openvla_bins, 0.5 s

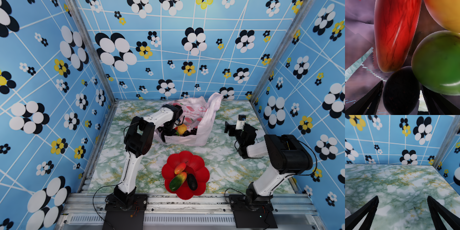R 392 52 914, 2 -58 82, 100 0 -3, 92. L -49 133 924, -23 60 77, 71 64 -29, 77. Camera 842, 0 -65 -76

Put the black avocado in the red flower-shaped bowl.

128 128 128 128 128 128 255 127 129 129 128 128 129 157
